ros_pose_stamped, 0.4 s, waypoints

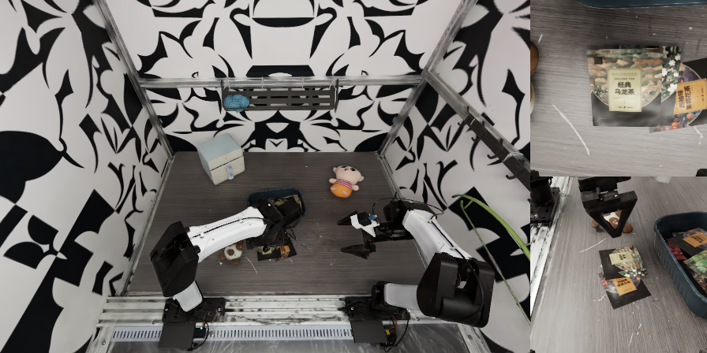R 183 -189 185, 7 91 -40, 100 -8 0, 87. L 192 65 119, 14 5 -99, 11 -99 -3, 86. Camera -124 71 883, 63 -1 -78, -1 -100 0
right_pose: {position: {x: 0.1835, y: -0.1885, z: 0.1846}, orientation: {x: -0.616, y: -0.567, z: -0.402, w: 0.372}}
right_gripper: {position: 0.0865}
left_pose: {position: {x: 0.1919, y: 0.0650, z: 0.1190}, orientation: {x: -0.996, y: -0.054, z: -0.071, w: 0.020}}
left_gripper: {position: 0.0865}

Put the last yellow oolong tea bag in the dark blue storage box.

right_pose: {position: {x: 0.1833, y: -0.1885, z: 0.1847}, orientation: {x: -0.616, y: -0.566, z: -0.401, w: 0.372}}
right_gripper: {position: 0.0878}
left_pose: {position: {x: 0.1857, y: 0.0643, z: 0.0107}, orientation: {x: -0.983, y: -0.074, z: -0.168, w: 0.004}}
left_gripper: {position: 0.0878}
